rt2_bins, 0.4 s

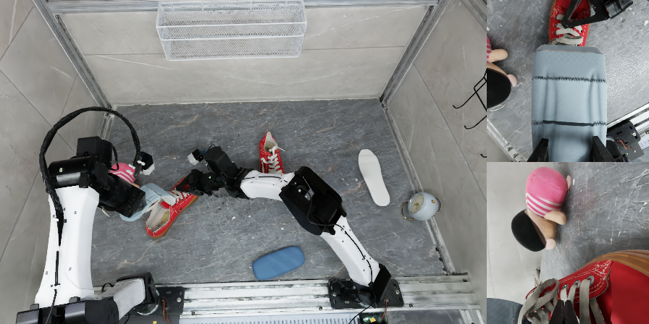R 324 231 66, 1 92 -40, 18 -39 -90, 2. L 209 305 218, 20 -15 -97, -51 -86 2, 35. Camera -102 36 900, 53 -1 -85, -3 -100 -1

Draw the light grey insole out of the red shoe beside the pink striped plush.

0 124 115 145 117 139 125 246 137 114 175 56 79 162 177
